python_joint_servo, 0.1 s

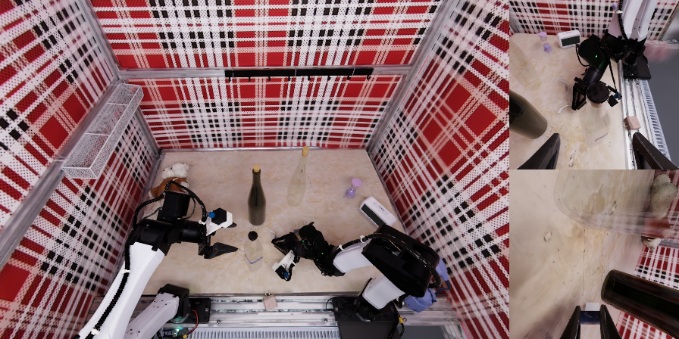R joints 46 92 17 41 -14 -99, 217 -28 40, 39 74 -55, 27 48 84, 19. L joints -14 52 53 -59 58 51, 149 119 268, 6 -89 -45, -100 -8 3, 70. Camera -120 49 898, 64 0 -77, 0 -100 -1
right.servo_j([0.795, 1.610, 0.301, 0.714, -0.244, -1.719])
right.gripper.move(0.019)
left.servo_j([-0.240, 0.909, 0.933, -1.023, 1.015, 0.894])
left.gripper.move(0.070)

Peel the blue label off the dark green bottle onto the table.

right.servo_j([0.805, 1.639, 0.301, 0.754, -0.236, -1.715])
right.gripper.move(0.013)
left.servo_j([-0.241, 0.898, 0.931, -1.009, 1.025, 0.894])
